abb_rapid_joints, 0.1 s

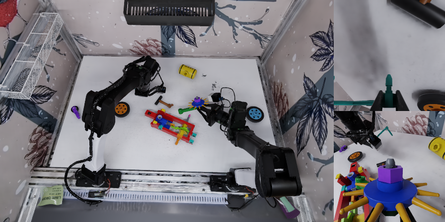R joints 5 77 24 27 -44 -5, 318 -160 126, 58 75 -31, 72 -65 -23, 25. L joints -26 125 107 -59 -17 70, 443 138 76, 32 18 -93, -95 10 -30, 17. Camera -100 -22 908, 45 3 -89, 4 -100 -1
T_ROB_R: MoveAbsJ [4.8,77.0,23.8,26.9,-44.3,-4.9], vmax, fine, tool0;
T_ROB_R: g_MoveTo 25.1;
T_ROB_L: MoveAbsJ [-26.4,125.3,106.6,-58.9,-16.5,69.6], vmax, fine, tool0;
T_ROB_L: g_MoveTo 16.7;

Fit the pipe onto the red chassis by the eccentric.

T_ROB_R: g_MoveTo 0.1;
T_ROB_L: MoveAbsJ [-28.4,125.7,104.7,-54.8,-17.3,68.6], vmax, fine, tool0;
T_ROB_L: g_MoveTo 0.0;
